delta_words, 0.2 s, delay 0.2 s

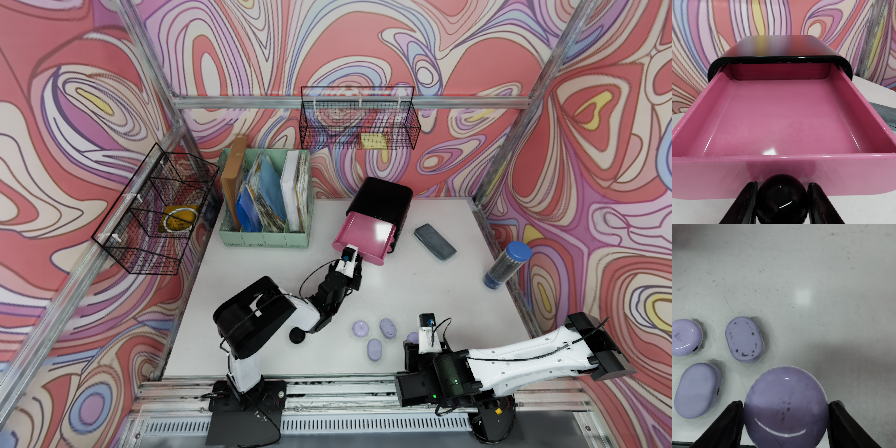R 215 776 227, -4 73 68, 100 3 3, 51. L 57 741 479, 42 13 90, 91 0 -42, 30. Camera 881, 0 77 64, 100 0 0

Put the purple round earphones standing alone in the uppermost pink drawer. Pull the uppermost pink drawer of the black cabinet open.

R left 9 up 57 away 46 tipaway 1 ccw 2 tipright 1 close 17 L left 14 down 5 near 19 tipnear 1 ccw 1 close 13
